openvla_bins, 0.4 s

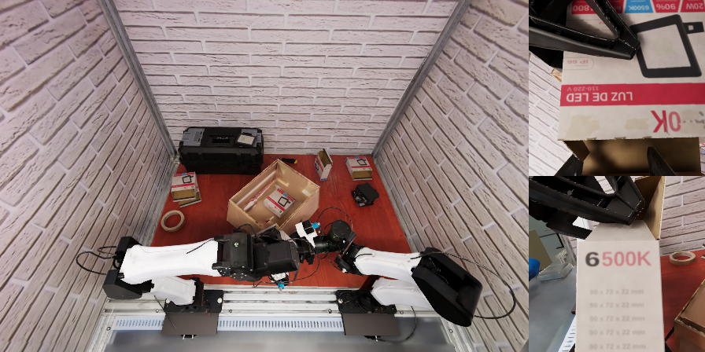R 61 236 695, -99 8 -7, -10 -62 78, 37. L 17 182 644, 25 -10 96, -84 47 26, 50. Camera 893, 2 -63 -78

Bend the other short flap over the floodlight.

128 128 128 128 128 128 96 126 130 129 128 128 128 136
